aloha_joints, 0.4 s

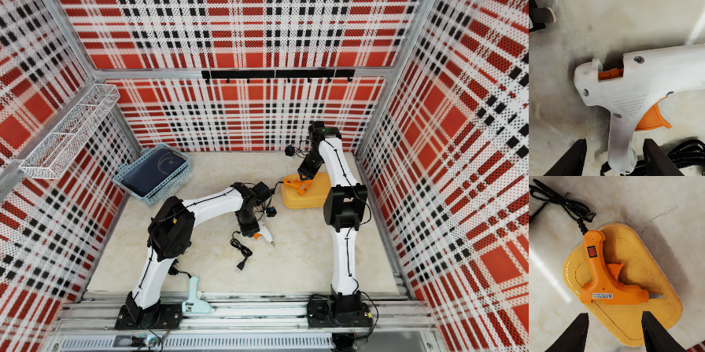R joints 5 134 137 -83 -9 -55, 485 -241 155, 17 17 -97, 86 -51 6, 49. L joints -46 128 99 -61 0 24, 300 -5 34, 1 -1 -100, -94 -33 -1, 49. Camera -126 -69 881, 64 0 -77, -1 -100 0
[-0.805, 2.226, 1.736, -1.060, -0.001, 0.427, 0.56, 0.081, 2.334, 2.390, -1.443, -0.164, -0.964, 0.56]

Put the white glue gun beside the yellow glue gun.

[-0.807, 2.228, 1.695, -1.033, -0.001, 0.430, 0.56, 0.046, 2.282, 2.354, -1.462, -0.169, -0.939, 0.57]
